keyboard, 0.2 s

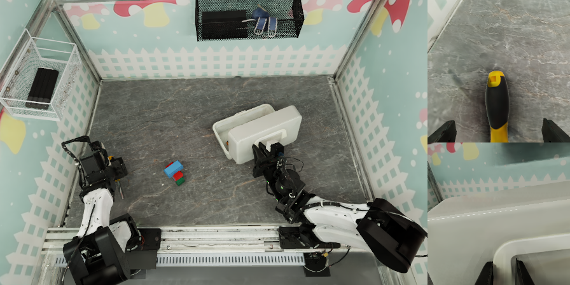R 133 771 427, -38 2 93, 92 13 37, 19. L -403 880 413, -25 71 66, 93 -1 36, 75. Camera 948, -2 86 50, 100 2 0

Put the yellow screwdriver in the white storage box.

R> x19 L> d2 f18 s2 k1
